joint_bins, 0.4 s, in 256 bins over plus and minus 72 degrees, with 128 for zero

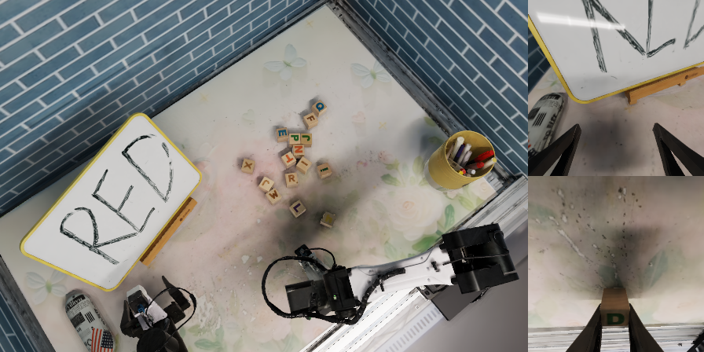R joints 65 104 64 -51 0 66, 129 -28 26, -1 -2 -100, -2 -100 2, 30. L joints 3 90 20 43 5 4, 377 305 73, 90 -5 -44, -7 -100 -3, 94. Camera 201 97 1107, 22 -16 -96, -61 -79 -1

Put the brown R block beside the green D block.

128 128 128 128 128 128 136 128 128 128 128 128 128 255
